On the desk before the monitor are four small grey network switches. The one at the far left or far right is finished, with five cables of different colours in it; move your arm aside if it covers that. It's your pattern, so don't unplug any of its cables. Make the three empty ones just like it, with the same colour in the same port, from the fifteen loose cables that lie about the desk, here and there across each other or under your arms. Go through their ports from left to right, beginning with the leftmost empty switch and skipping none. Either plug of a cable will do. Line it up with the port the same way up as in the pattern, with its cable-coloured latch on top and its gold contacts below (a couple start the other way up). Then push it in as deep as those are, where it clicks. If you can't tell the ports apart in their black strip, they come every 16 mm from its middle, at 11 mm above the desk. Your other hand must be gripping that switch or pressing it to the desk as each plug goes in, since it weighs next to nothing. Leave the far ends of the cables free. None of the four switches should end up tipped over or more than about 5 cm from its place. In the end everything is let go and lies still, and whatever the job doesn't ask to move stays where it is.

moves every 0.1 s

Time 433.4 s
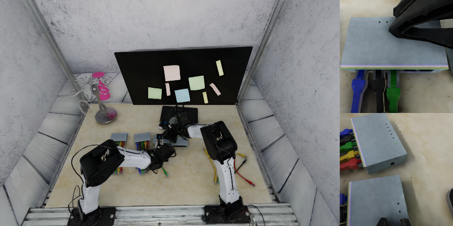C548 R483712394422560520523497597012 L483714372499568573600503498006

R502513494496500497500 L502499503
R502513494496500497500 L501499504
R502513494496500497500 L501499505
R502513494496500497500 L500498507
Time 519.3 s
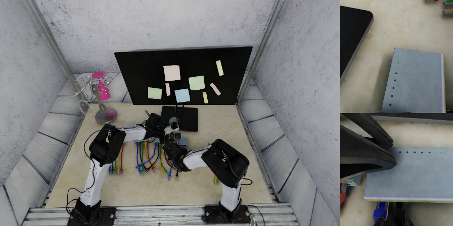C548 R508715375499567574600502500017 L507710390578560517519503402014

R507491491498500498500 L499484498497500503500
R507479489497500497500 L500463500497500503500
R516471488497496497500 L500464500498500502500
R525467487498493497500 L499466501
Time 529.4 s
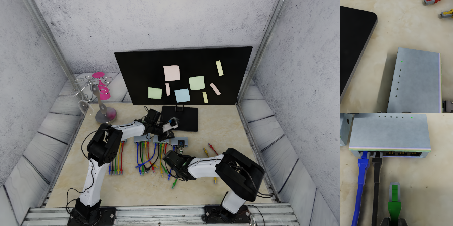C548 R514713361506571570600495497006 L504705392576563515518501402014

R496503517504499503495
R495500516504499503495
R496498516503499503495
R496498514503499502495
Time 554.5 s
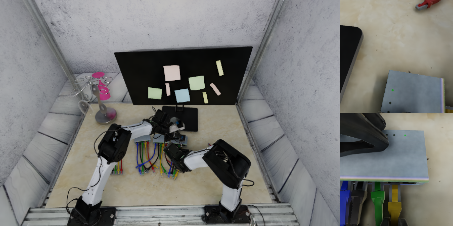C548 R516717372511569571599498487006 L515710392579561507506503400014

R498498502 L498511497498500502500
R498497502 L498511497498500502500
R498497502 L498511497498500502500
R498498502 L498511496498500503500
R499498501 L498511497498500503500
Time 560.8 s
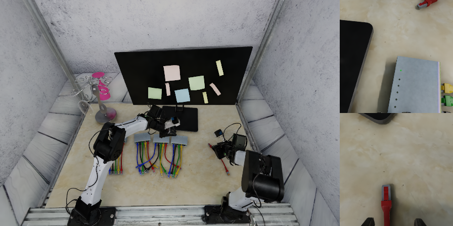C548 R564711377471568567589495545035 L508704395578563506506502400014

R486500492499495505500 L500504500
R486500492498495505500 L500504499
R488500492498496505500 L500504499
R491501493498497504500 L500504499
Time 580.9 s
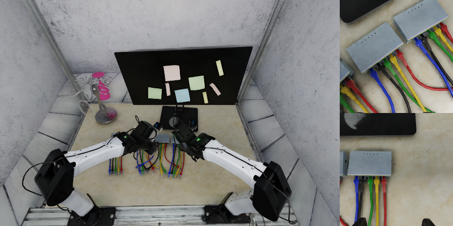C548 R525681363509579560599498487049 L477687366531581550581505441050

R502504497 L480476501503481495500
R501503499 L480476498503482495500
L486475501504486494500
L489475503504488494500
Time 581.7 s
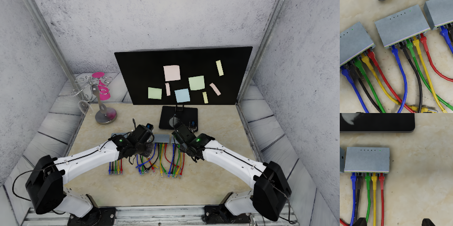C548 R525682363510580559599497487049 L468685361516583553592507461050

L494479503504492494500
L494479503504492494500
L495478504504493494500
L498478506505495493500
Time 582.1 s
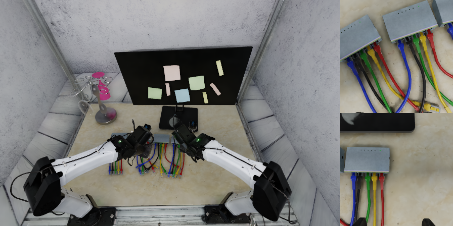C548 R525682363510580559599497487049 L466685359513583554594507466050

L500479507505497493500
L502479508505498493500
L503479508505498493500
L503479508505498493500
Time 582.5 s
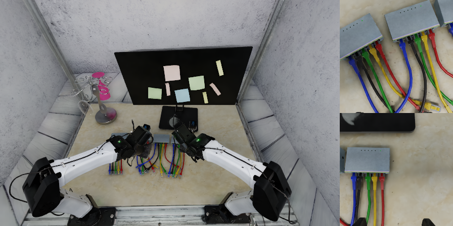C548 R525682363510580559599497487049 L465684359512583554594507468050

L503480508505499494500
L504484507504500495500
L504489507503500496500
L504492507502500497500
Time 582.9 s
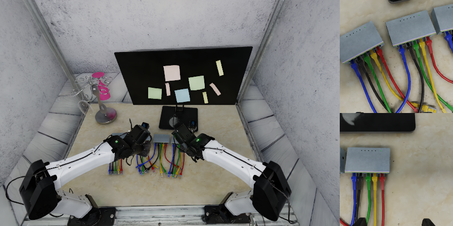C548 R525682363510580559599497487049 L465682360514581556595505469050

L504494504
L503497502
L502500500
hold
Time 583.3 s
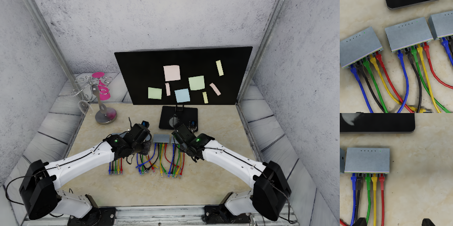C548 R525682363510580559599497487049 L466680361516580558595503469050

hold
hold
hold
hold
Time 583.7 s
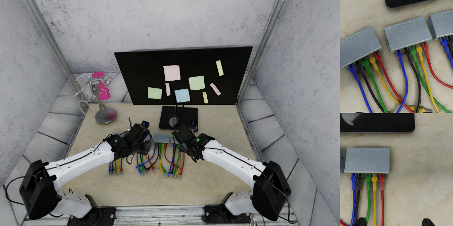C548 R525682363510580560599497487049 L466680361517580557595503469050

hold
hold
hold
hold
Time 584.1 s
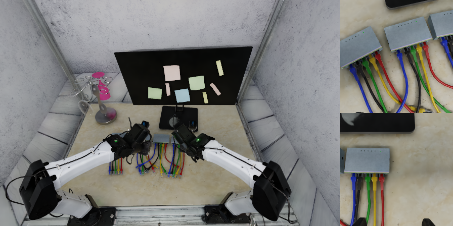C548 R525682363510580560599497487049 L466680361517580557595503469050

hold
hold
hold
hold
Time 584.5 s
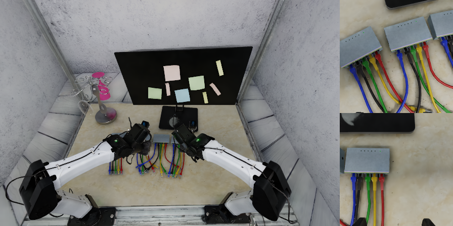C548 R525682363510580560599497487049 L466680361517580557595503469050

hold
hold
hold
hold
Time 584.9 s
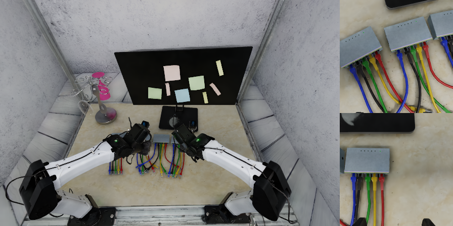C548 R525682363510580560599497487049 L466680361517580557595503469050

done
